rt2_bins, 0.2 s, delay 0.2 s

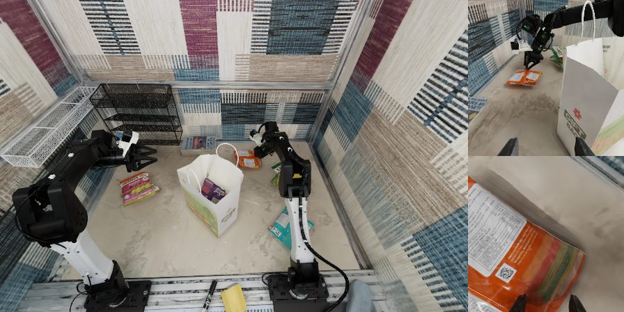R 609 -240 47, 45 25 -86, 57 -82 6, 33. L 395 213 272, 24 -95 -20, -97 -24 1, 44. Camera -109 -69 807, 68 -3 -73, -4 -100 1

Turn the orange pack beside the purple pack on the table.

0 136 131 126 127 109 152 161 128 128 128 128 128 128 130
